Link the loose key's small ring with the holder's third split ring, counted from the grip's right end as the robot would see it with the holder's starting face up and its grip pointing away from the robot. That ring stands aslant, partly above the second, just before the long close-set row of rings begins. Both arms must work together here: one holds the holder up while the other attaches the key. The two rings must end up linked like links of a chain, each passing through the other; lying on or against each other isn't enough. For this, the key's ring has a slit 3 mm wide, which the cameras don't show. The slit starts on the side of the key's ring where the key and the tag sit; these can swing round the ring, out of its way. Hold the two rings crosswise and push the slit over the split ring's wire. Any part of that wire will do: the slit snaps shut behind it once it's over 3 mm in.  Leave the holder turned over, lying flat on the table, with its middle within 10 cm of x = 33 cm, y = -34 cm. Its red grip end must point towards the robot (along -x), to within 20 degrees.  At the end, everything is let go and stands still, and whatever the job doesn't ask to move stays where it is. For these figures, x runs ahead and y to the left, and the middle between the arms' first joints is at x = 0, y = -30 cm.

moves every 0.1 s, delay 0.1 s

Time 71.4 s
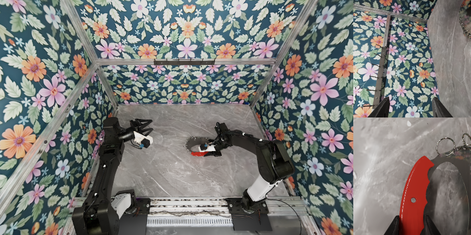C551 R538714348438579495477488597028 L465650358581520555495596473051

R480514512506503499490
R485510511506502499490
R488508512506502499490
R490507512506502499490
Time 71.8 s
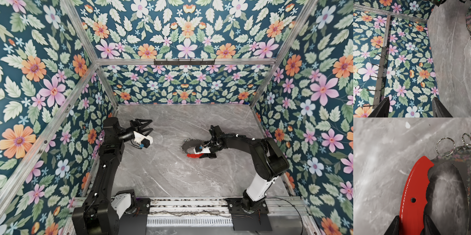C551 R532719347438579496478488597028 L465650358581520555495596473051

R490507510505502498490
R493505509505501498490
R494504508505501499490
R494504509505501499490
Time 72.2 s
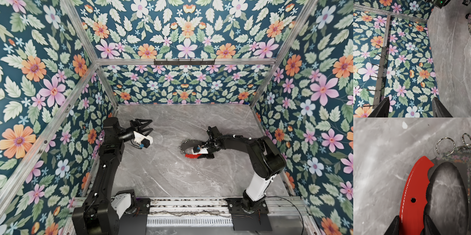C551 R530721348438579496479488597028 L465650358581520555495596473051

R492505508505501499490
R491506507505501499490
R493504508505501499490
R496502509505501499490
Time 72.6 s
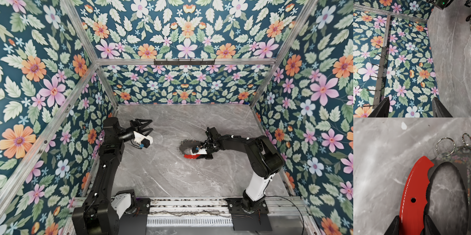C551 R528723347438579496479488597028 L465650358581520555495596473051

R497501509505501498490
R498501509505501498490
R498501508505501498490
R499500508505501498490
